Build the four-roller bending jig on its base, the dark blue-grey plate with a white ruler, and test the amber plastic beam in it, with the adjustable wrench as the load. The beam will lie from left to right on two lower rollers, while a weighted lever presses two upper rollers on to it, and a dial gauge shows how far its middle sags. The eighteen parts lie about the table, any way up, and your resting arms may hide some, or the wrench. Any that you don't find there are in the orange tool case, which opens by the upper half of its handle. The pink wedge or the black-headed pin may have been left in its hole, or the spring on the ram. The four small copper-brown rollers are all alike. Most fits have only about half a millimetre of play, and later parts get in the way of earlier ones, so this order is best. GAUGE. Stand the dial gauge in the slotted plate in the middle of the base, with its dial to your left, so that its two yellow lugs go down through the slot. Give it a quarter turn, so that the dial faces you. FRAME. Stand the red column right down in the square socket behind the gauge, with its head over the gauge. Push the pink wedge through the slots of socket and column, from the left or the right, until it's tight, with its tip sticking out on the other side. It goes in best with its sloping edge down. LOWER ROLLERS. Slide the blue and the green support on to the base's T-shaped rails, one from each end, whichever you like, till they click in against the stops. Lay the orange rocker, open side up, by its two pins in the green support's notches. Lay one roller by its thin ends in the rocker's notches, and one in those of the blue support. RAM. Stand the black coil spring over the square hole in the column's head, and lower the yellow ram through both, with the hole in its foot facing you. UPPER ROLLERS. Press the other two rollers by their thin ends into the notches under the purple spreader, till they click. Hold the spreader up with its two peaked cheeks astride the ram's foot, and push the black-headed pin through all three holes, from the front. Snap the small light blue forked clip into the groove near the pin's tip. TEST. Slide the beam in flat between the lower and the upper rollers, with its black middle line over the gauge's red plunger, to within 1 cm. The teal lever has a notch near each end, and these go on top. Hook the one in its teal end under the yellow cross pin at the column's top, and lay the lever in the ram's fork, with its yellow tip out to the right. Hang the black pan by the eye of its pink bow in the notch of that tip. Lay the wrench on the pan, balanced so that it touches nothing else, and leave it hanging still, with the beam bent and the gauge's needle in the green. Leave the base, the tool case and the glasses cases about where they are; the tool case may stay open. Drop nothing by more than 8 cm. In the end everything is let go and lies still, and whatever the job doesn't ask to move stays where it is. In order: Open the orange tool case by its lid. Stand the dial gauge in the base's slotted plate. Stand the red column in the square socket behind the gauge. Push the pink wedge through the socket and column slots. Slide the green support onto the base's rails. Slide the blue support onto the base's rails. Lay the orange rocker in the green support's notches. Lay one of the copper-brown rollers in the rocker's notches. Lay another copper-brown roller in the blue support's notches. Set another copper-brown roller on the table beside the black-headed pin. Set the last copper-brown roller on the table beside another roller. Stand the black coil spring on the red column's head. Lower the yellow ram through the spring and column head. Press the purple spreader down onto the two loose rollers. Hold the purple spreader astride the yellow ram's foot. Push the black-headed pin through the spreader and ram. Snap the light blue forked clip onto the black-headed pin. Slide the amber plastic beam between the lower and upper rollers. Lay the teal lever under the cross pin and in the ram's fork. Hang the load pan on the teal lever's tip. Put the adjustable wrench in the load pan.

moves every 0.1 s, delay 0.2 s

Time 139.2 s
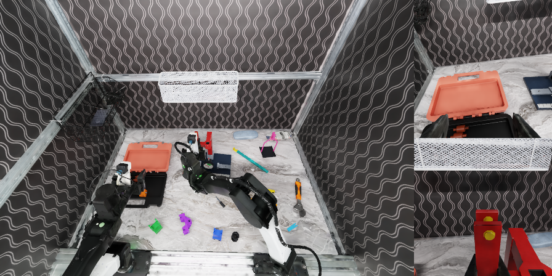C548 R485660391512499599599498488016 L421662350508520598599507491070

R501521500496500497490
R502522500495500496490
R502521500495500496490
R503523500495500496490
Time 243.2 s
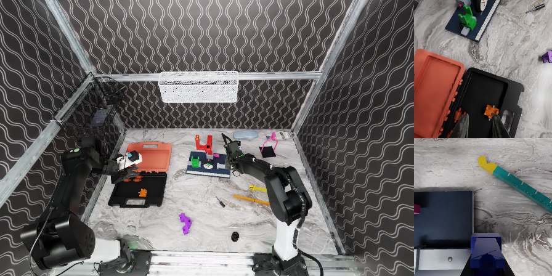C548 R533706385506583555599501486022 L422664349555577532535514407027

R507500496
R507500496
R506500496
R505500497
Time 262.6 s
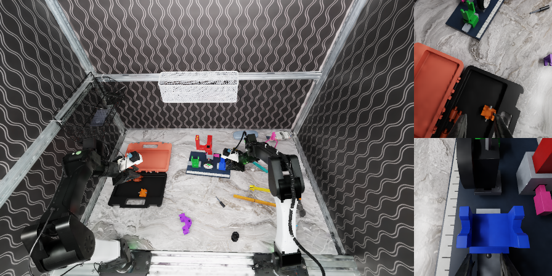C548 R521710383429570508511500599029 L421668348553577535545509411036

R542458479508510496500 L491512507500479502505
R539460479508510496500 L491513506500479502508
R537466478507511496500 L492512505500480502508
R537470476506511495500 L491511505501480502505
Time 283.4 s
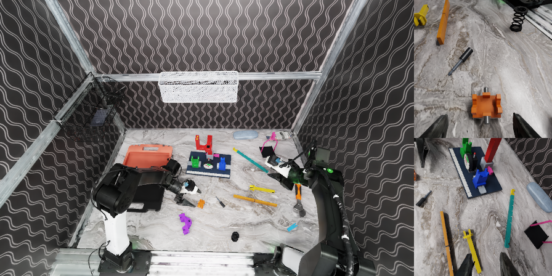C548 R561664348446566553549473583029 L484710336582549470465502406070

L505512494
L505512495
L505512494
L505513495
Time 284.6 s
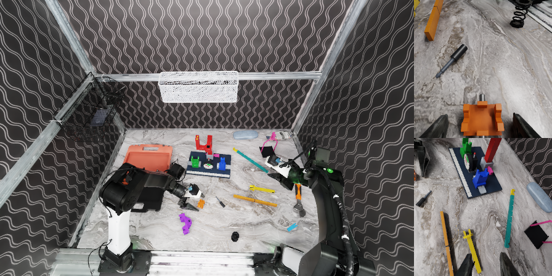C548 R561664348446566553549473583029 L487715333582548469464499407070

L501505497
L500505497
L499504498
L499503500
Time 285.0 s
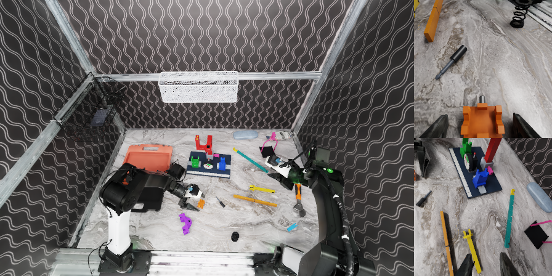C548 R561664348446566553549473583029 L488716333582548468464500407070

L499502500
hold
hold
L499501500500500501460
L499501500500499501460
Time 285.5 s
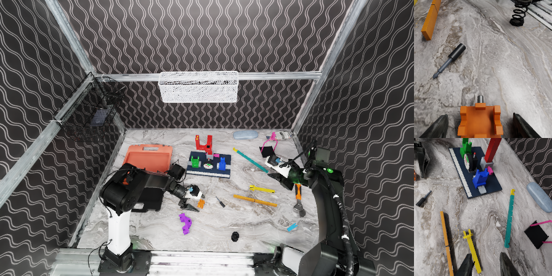C548 R561664348446566553549473583029 L488716332581549469464500407070

L499501500500500501460
L499501499500500501465
L499501499500500501465
L499501500500500501465
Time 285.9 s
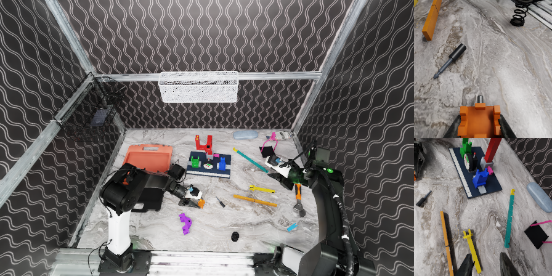C548 R561664348446566553549473583029 L488716333582549469464500407036

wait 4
L499497499
L498493497499500502490
L494484498498500502490
L490474500497500502490
L482464510
L477455523499499497490
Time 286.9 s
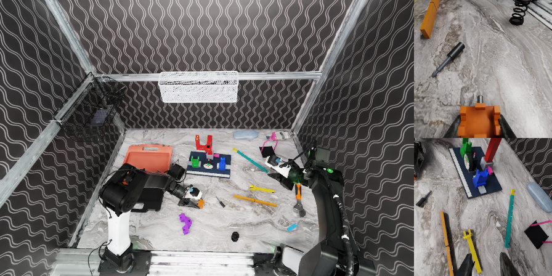C548 R561664348446566553549473583029 L486716331579552468464496407036

L476453535501498495490
L477456534500498494490
L480460530499498494490
L488472517498499495490
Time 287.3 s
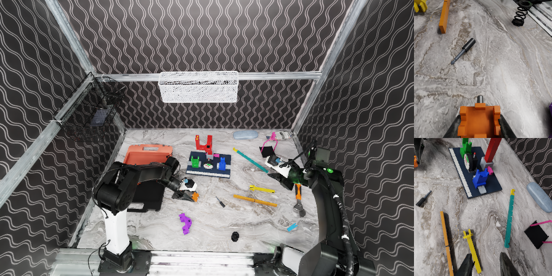C548 R561664348446566553549473583029 L479706342579553471468496405036

L489478518496499495490
L490479523496498495490
L489474535497496495490
L490476529498496495490
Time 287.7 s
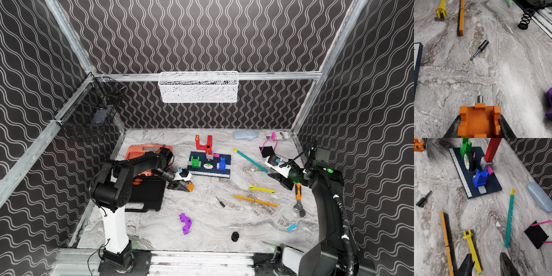C548 R561664348446566553549473583029 L474701349580553472469496405036

L493476528498496495490
L495478529497496495490
L496477537497494495490
L495480531498494495490
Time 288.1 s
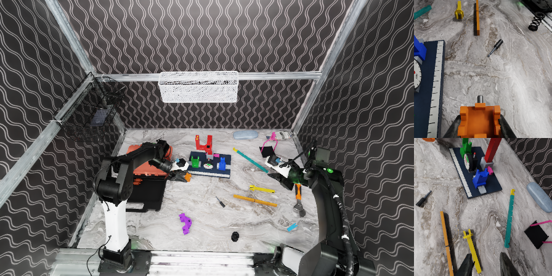C548 R561664348446566553549473583029 L471696362581553476474497404036

L499480531497494495490
L503481534496493495490
L506480542497493495490
L511482541498492494490
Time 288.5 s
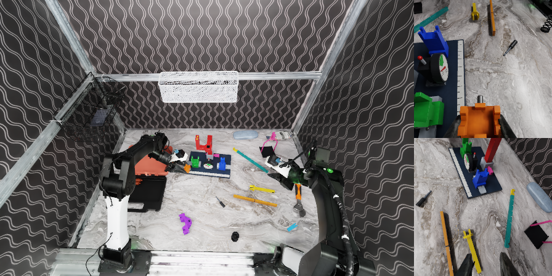C548 R561664348446566553549473583029 L471693371582553480478498403036

L515484535498493494490
L516486529498494494490
L518490525500496494490
L518492520501497494490
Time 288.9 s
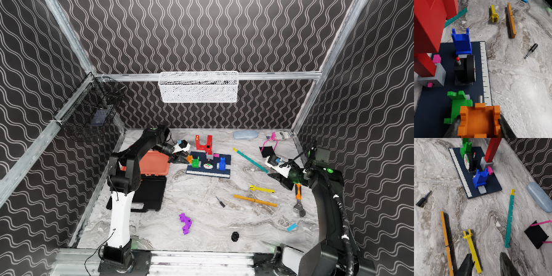C548 R561664348446566553549473583029 L474691384583553486485498401036

L518494515501498494490
L514493512501498494490
L510494511502499494490
L507495510502499494490
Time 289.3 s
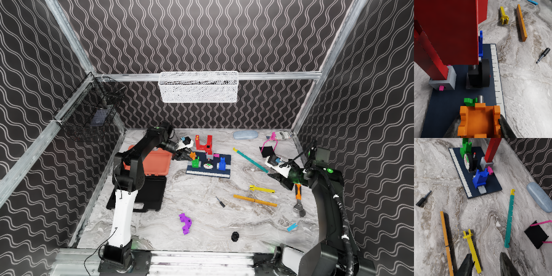C548 R561664348446566553549473583029 L477692387584553487487497401036

L507498508502500494490
L507499507502500494490
L506500505501501494490
L506500503500501494490
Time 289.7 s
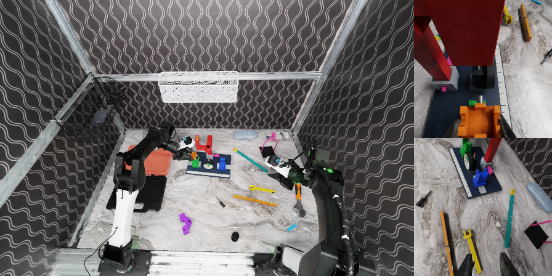C548 R561664348446566553549473583029 L478693388584553488488498401036

L505500502500501495490
L505496502501501494490
L505493502501501494490
L505493502501501494490
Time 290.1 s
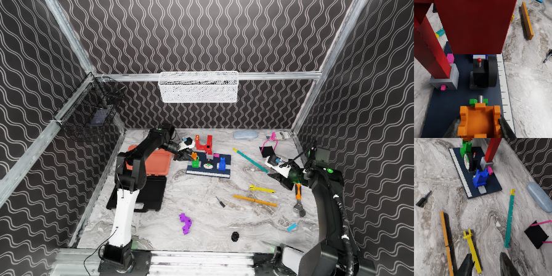C548 R561664348446566553549473583029 L478695388584553488488497401036

L505493502501501494490
L505493502501501494490
L505493501501501494490
L505494501501500495490
L504494501500500496490
L502496500
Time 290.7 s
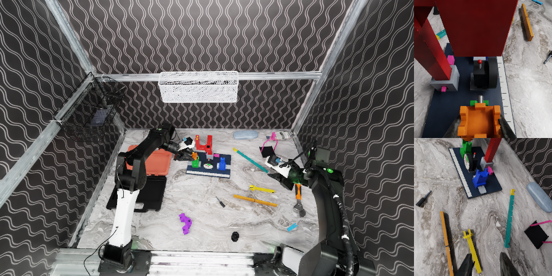C548 R561664348446566553549473583029 L479695389585551488487498401036

L501497499
hold
hold
hold
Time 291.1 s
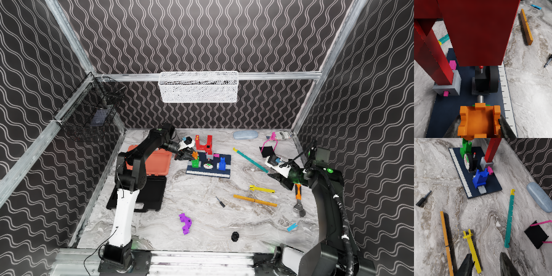C548 R561664348446566553549473583029 L479694389587549488487499401036

hold
L499501500
L499501501
L499503501
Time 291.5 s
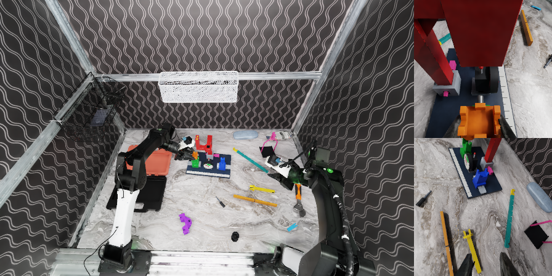C548 R561664348446566553549473583029 L479694389587549488487498401036

L499504501
L499506501
L499508501499500501490
L499510500
L499512500
L499512500
L499512500
L499514500
L499517499
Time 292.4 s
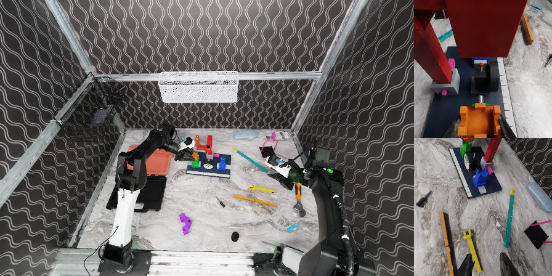C548 R561664348446566553549473583029 L480695389587548488487498401036

L498519499499499503490
L498521499498499503490
L497522499498499505490
L500500500500500500490
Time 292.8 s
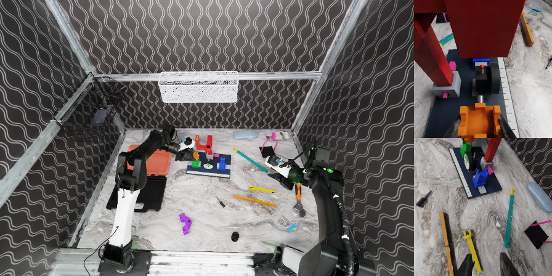C548 R561664348446566553549473583029 L480695389589545488487499401036

L500500500
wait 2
L496501501501499502490
L491502500501498504490
L491502501501498504490
L490502501500498504490
L493502501501498504490
L495502501501499504490
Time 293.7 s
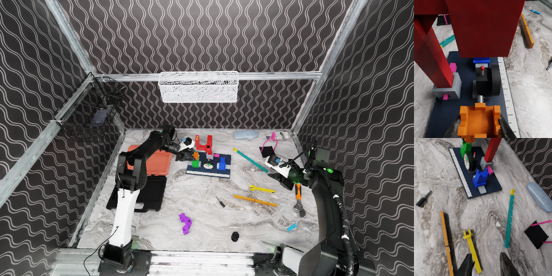C548 R561664348446566553549473583029 L480695389589544488487499401036

L498503501501499504490
L501503500502500504490
L501503499501500505490
L501504499501500505490
L497504499501499505490
L495504499501498505490
L492505499500498505490
L489505499500498505490
L488505501500497506490
L489506501500497506490
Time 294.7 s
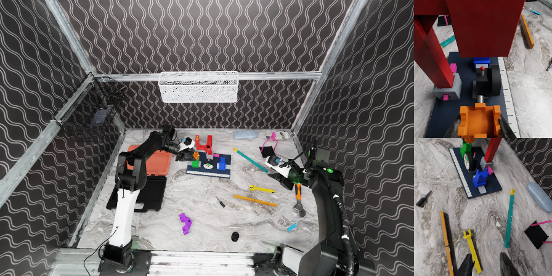C548 R561664348446566553549473583029 L481695389589543488487500401036

L493506501500498506490
L496506501501499506490
L497506500501499506490
L499506500501500506490
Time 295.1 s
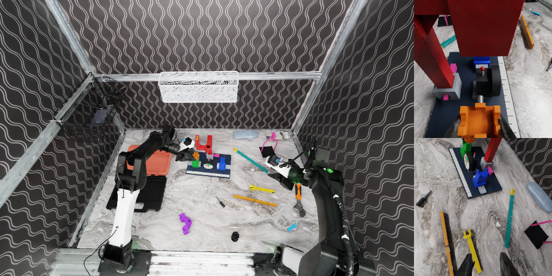C548 R561664348446566553549473583029 L481695389589543488487499401036

L495507501500499506490
L493507501500499506490
L494507501500499506490
L494507501500499506490
L494507501500499506490
L494507501500499506490
L494507501500499505490
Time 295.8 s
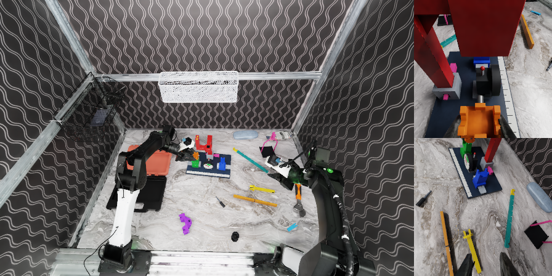C548 R561664348446566553549473583029 L480695389589544488487499401036

L495507500500499505490
L496507500500499504490
L496507500500499504490
L497506500500499504490
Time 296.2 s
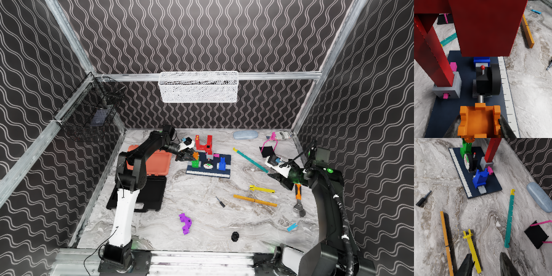C548 R561664348446566553549473583029 L480695389589545488488499401036

L497506499500499503490
L500488500504500499490
L502470500507501494490
L501474501506500495490
L499479502505500495490
L501482503504500495490
L503485503504501496490
